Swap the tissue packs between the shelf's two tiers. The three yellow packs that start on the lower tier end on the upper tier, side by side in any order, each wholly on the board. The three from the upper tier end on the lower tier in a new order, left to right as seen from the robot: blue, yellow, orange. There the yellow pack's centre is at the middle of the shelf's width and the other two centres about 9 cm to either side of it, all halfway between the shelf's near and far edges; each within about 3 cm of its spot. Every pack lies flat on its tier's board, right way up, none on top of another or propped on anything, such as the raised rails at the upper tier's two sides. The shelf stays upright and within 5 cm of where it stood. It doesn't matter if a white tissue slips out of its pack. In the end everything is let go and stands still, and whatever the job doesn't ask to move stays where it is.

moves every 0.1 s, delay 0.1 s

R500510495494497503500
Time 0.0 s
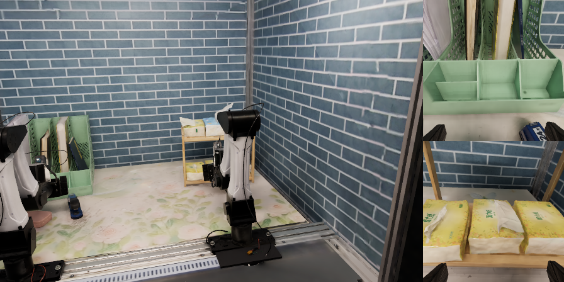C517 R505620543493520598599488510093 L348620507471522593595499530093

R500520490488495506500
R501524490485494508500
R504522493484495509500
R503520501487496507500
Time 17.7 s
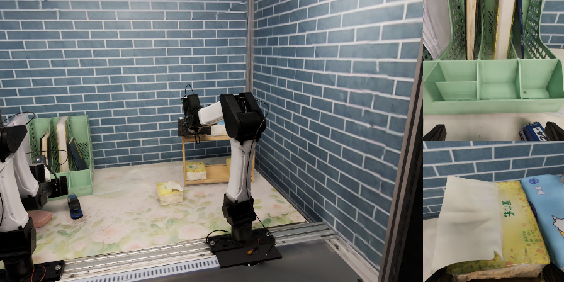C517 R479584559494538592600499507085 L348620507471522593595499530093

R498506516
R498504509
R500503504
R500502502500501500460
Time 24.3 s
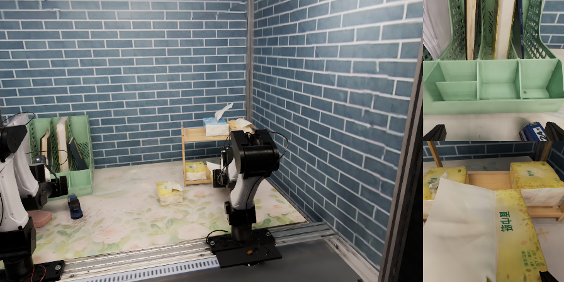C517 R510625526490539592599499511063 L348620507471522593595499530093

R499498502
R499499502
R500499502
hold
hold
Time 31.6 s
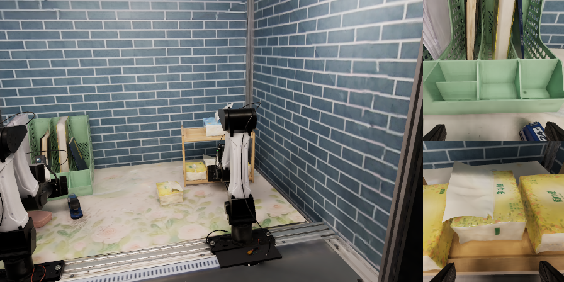C517 R507631553490538592599500511078 L348620507471522593595499530093

R512491467500503500500
R518489473502505500506
R523490479502505500506
R533499487500508499500
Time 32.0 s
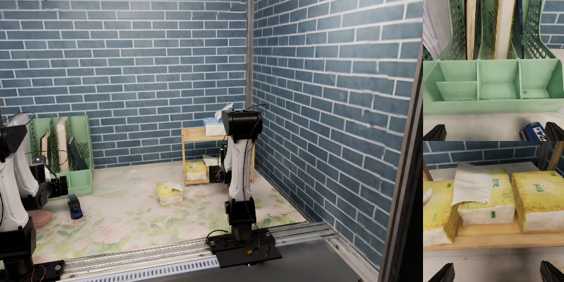C517 R510627542492537593600500509082 L348620507471522593595499530093

R537506495499510499500
R531511500498509498500
R525507506499507499500
R520498512502505498500
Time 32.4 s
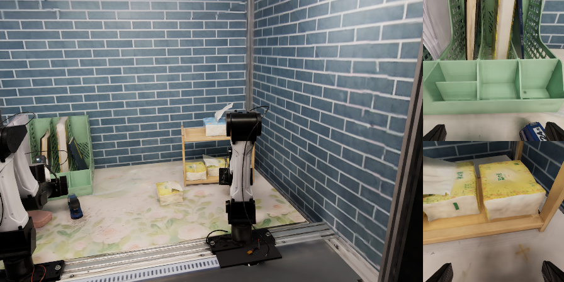C517 R521629540502539592600501498084 L348620507471522593595499530093

R517490516505505498500
R511485521506502498500
R505485522506501498500
R504486520505500498500
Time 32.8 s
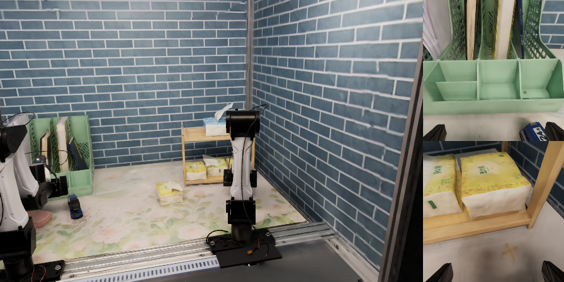C517 R526633542507542591600500492084 L348620507471522593595499530093

R502489517505500498500
R502489514504500498500
R502490514504500498500
R502489515504500498500
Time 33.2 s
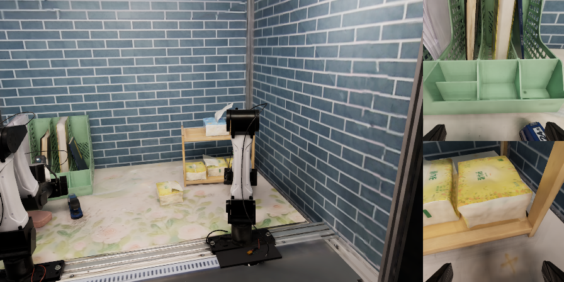C517 R527633546508541591600500491084 L348620507471522593595499530093

R502490515504500498500
R501490512504500498500
R501489509504500498500
R501489508504500498500
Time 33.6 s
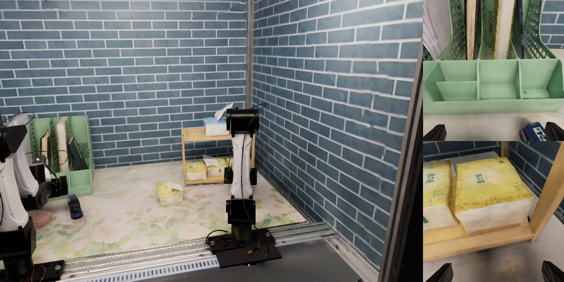C517 R527633548508541591600500491084 L348620507471522593595499530093

R501488507504500498500
R501488507504500498500
R501488507504500498500
R501490506504500498500
R501492504503500499500
